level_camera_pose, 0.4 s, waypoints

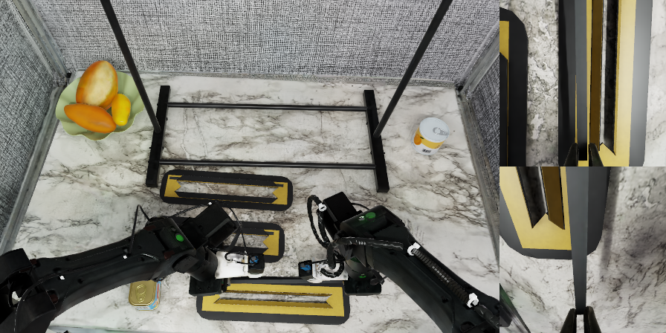R 225 828 211, 21 98 -4, 3 3 100, 7. L -50 846 214, 37 93 -6, -2 -5 -100, 7. Camera 893, 0 87 50, 100 0 0
R556707303521598496503503600007 L487711304537593494498495400007

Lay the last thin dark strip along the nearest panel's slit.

R550709302522598499505500600004 L481709304542591498496500400003
